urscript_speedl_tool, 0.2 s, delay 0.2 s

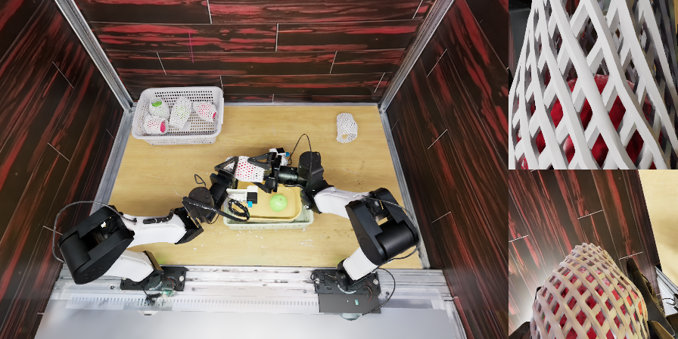R -21 714 397, -97 5 22, -2 94 -33, 67. L -71 714 411, 45 2 89, 0 100 -2, 71. Camera 916, -2 87 49, 100 2 0

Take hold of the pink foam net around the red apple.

speedl(in_tool([0.000, 0.000, 0.000, 0.01, 0.01, -0.01]), a=5) # right
rq_move(77) # right
speedl(in_tool([0.000, 0.000, 0.000, 0.00, 0.00, 0.00]), a=5) # left
rq_move(63) # left
